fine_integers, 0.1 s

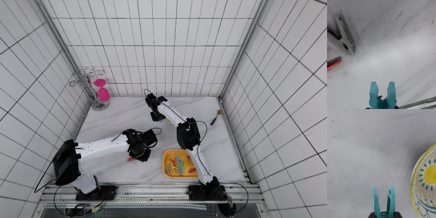R 446 -40 92, 29 -6 -95, 32 -94 15, 17. L 160 54 100, 3 -6 -100, -32 -95 4, 16. Camera -134 -63 887, 64 0 -77, 0 -100 0
44556,-4000,9165,29579,5174,4276,1700,16048,5440,9984,30484,-5031,654,1584

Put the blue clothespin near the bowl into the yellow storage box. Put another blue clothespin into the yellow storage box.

44724,-3943,10259,29644,5116,4681,0,16046,5235,10179,30452,-4972,654,0
